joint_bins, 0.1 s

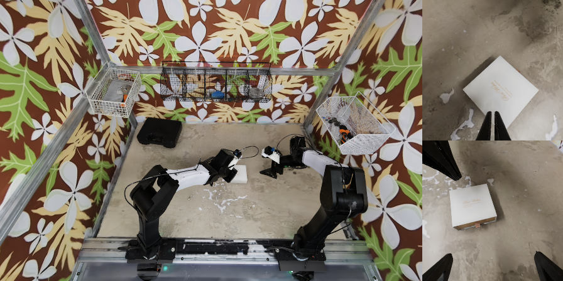R joints -5 101 63 -37 -49 -73, 362 -203 103, 24 73 -64, 96 -29 3, 94. L joints -46 107 65 -5 0 0, 337 -43 88, 45 -49 -74, -73 -68 1, 7. Camera -116 60 885, 63 0 -78, 1 -100 0

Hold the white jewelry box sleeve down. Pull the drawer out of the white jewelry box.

129 131 129 126 127 124 254 128 128 128 128 128 128 17
